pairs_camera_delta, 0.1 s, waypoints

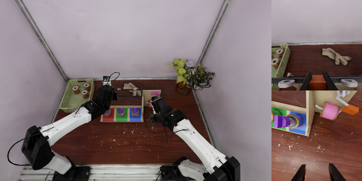R 115 157 782, -13 16 98, 97 -18 16, 40. L -155 -13 817, 1 -49 87, 100 0 -1, 20. Camera 900, -1 -63 -77

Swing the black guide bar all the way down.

R: position x=+0 y=+0 z=+0 rotation rx=-0.1 ry=-0.2 rz=+0.2 | L: position x=+0 y=+34 z=-6 rotation rx=-0.9 ry=-0.2 rz=-0.2 grip=-2
